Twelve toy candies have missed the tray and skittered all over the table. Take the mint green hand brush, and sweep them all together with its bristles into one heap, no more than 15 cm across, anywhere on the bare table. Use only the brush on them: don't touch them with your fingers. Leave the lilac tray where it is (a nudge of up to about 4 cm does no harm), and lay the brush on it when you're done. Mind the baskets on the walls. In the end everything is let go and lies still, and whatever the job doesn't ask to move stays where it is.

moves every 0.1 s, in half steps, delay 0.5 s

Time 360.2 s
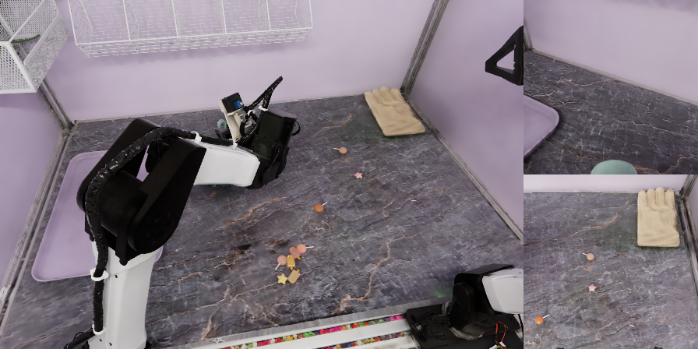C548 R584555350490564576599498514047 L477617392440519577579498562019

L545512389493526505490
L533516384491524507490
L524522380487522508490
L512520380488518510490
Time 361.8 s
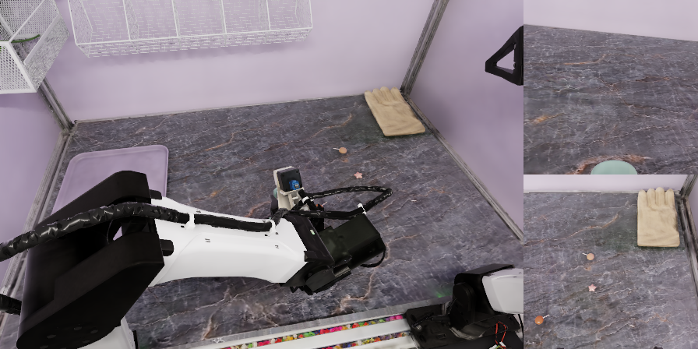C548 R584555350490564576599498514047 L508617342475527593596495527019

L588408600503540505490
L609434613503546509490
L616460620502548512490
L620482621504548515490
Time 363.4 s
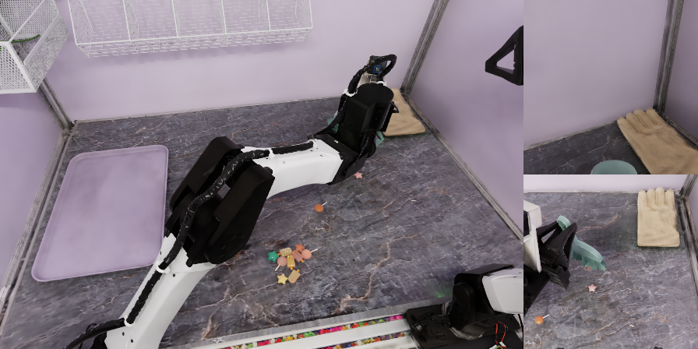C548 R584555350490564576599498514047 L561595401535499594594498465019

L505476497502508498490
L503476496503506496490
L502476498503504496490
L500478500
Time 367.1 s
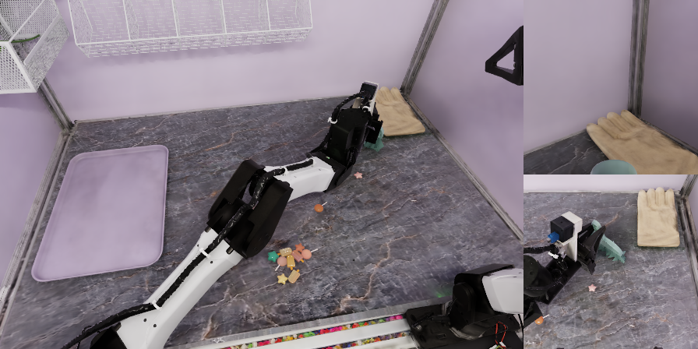C548 R584555350490564576599498514047 L568616414549494587587499451019

L468520390478512513490
L465520382480518513490
L463522381480522513490
L456520384482522512490
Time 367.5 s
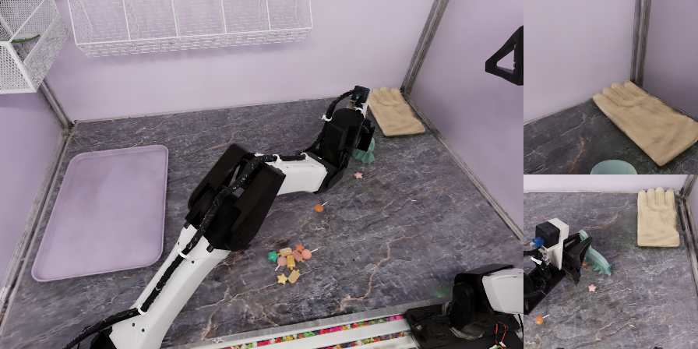C548 R584555350490564576599498514047 L562617408549505587587499451019

L452522388484520512490
L439522396486506510490
L428522402489492508490
L427522404491486507490
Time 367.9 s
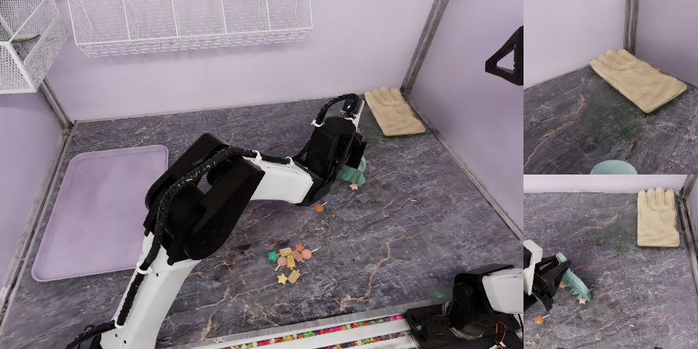C548 R584555350490564576599498514047 L552617389552520583585499447019

L429522405493486505490
L431520405495486505490
L431518405497488504490
L440510414500490502490
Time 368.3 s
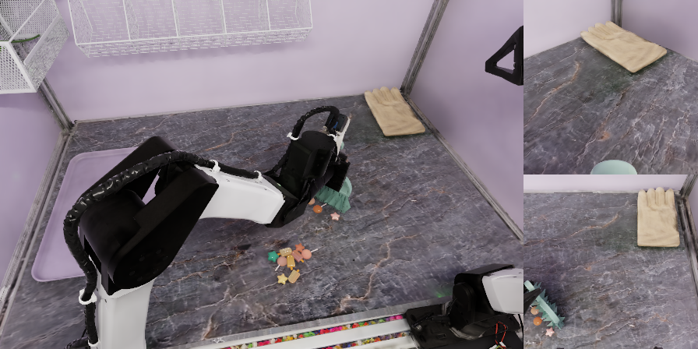C548 R584555350490564576599498514047 L541617372556528578582499442019

L447508423502492500490
L469510447502496502490
L487516464501502504490
L511512492496508512490
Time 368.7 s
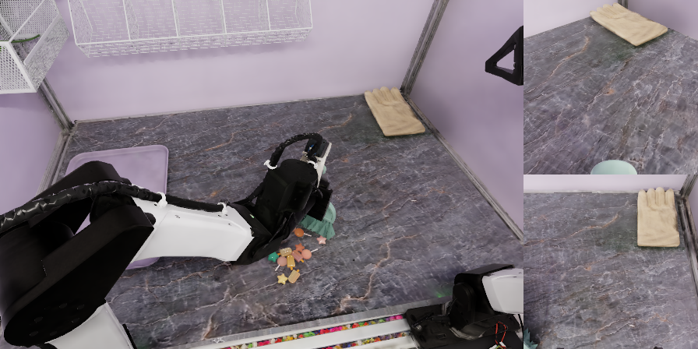C548 R584555350490564576599498514047 L529618355552531579584498445019

L527508506491512517490
L546486531491514517490
L557468553492512515490
L554450571497504506490
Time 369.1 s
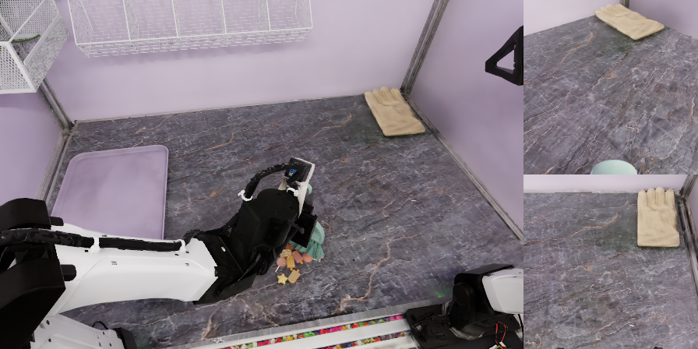C548 R584555350490564576599498514047 L521616343552529580584498446019

L550450574502498500490
L533482547
L522510526497500508490
L515530510494502511490
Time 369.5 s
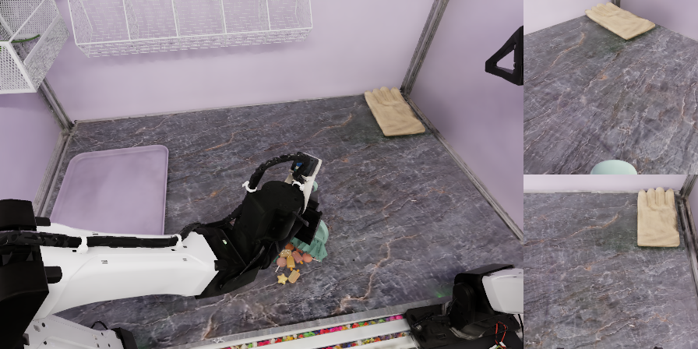C548 R584555350490564576599498514047 L525611344555531578582498443019

L513534508494502511490
L515528508497502510490
L515524510497502508490
L511520508497502508490
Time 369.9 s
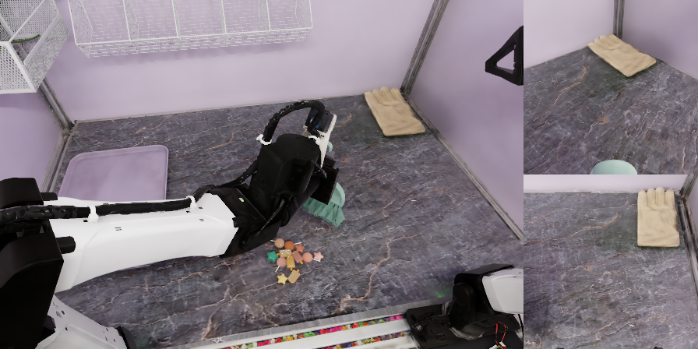C548 R584555350490564576599498514047 L530599354554525580583496445019

L508510503
hold
hold
hold
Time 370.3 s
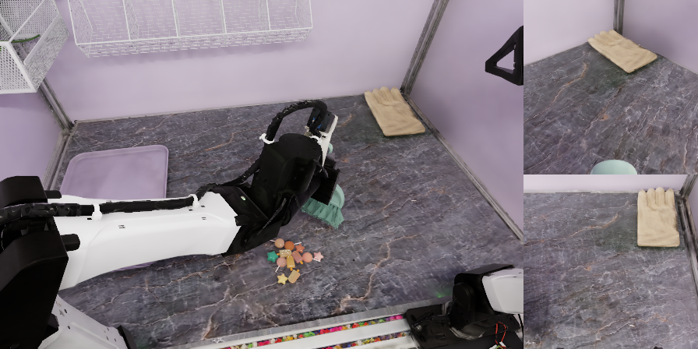C548 R584555350490564576599498514047 L531601354554528579583497444019

hold
hold
hold
hold
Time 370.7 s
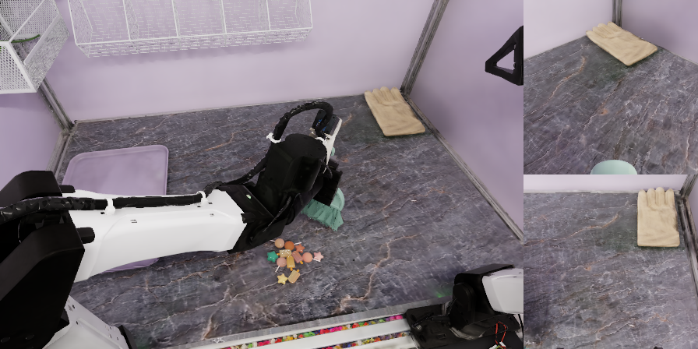C548 R584555350490564576599498514047 L532603355554530579583499444019

hold
L464536487475516521490
L429572471449532541490
L377572470434540551490
L350552464428544548490
L342538464433542545490
L344540463437542543490
L348552459439540545490
L350566462440540548490
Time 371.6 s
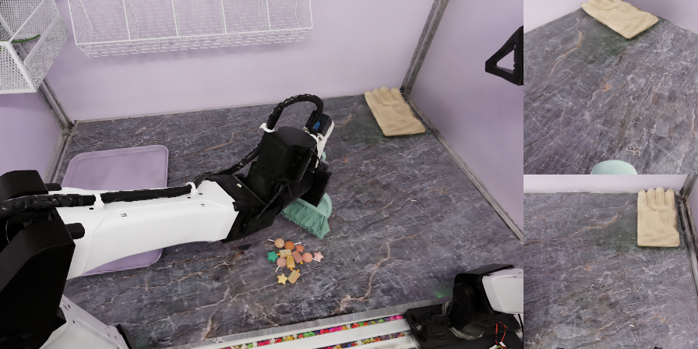C548 R584555350490564576599498514047 L525609357554546571579500439019

L342582462441536554490
L334584461443532558490
L334580459447530557490
L334574461451528557490
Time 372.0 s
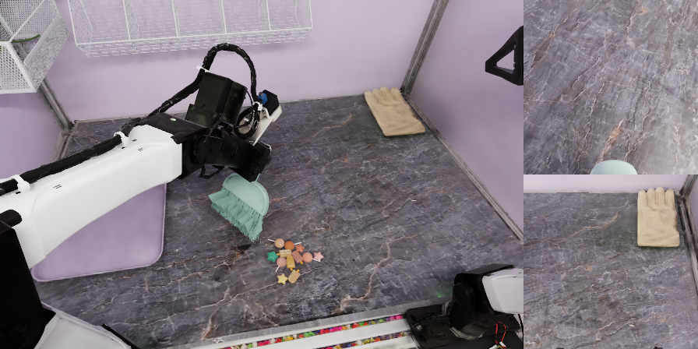C548 R584555350490564576599498514047 L498609362548572550573499432019

L336576460453528556490
L336576461456526554490
L339578470462524553490
L339576482470520552490
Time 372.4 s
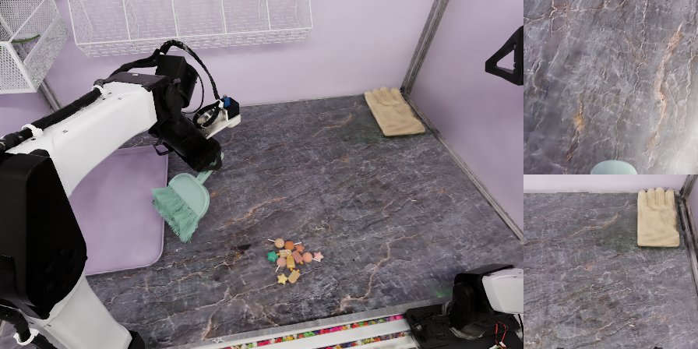C548 R584555350490564576599498514047 L472619366530592526566500425019

L373576495482514540490
L406576506492508529490
L460582486488502512490
L499592455478496499490
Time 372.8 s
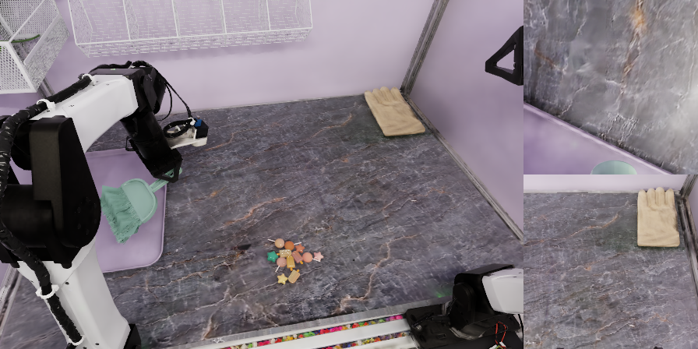C548 R584555350490564576599498514047 L447631366507599508559502420019

L512572447477496494490
L511546453481496495490
L507520465486496498490
L507514467488496498490
